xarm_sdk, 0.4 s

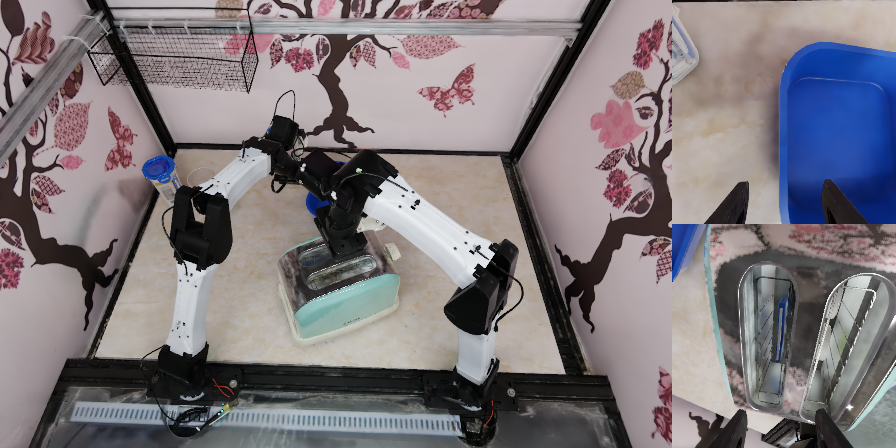R 224 -2 242, 8 18 -98, -88 -44 -15, 46. L 534 90 107, 43 -33 -84, -24 -94 25, 49. Camera -170 -23 890, 57 2 -82, 3 -100 -1
right.set_servo_cartesian([224.1, -1.7, 242.3, -171.1, 6.8, -62.3])
right.set_gripper_position(426)
left.set_servo_cartesian([533.7, 90.2, 106.6, 163.7, -29.0, -6.2])
left.set_gripper_position(453)

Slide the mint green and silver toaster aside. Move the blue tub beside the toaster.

right.set_servo_cartesian([221.1, -7.2, 199.0, -180.1, 2.5, -65.1])
right.set_gripper_position(380)
left.set_servo_cartesian([550.9, 78.0, 65.8, 163.7, -29.1, -5.7])
left.set_gripper_position(353)
